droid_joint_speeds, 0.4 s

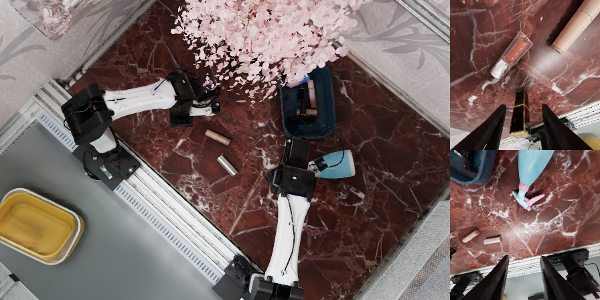R joints 31 94 90 -85 2 48, 253 -162 187, 4 -2 -100, -30 -96 0, 50. L joints -23 93 60 -63 -1 20, 228 209 61, -8 7 -99, -70 -72 1, 56. Camera 83 -92 1336, 12 10 -99, 67 -74 1

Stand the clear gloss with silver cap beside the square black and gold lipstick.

[0.00, 0.00, 0.00, 0.00, 0.00, 0.00, 0.46, -0.30, 0.61, 0.73, -0.17, -0.29, 0.88, 0.50]
